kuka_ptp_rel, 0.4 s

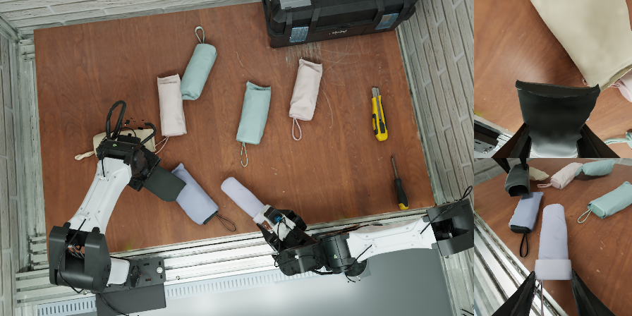R joints 96 51 12 -13 40 43, 88 -89 72, 59 53 -61, 63 -77 -6, 52. L joints -17 94 61 -57 0 -65, 263 221 71, -1 0 -100, 74 -67 -1, 51. Camera 67 4 1193, 17 -3 -98, -15 -99 1

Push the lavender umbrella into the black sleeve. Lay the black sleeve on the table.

R: PTP_REL {A1 -0.21, A2 -0.43, A3 -0.39, A4 0.30, A5 -0.28, A6 -0.32}
R: GRIP(40.4)
L: PTP_REL {A1 -6.38, A2 6.45, A3 7.74, A4 -1.47, A5 0.07, A6 -1.98}
L: GRIP(40.9)
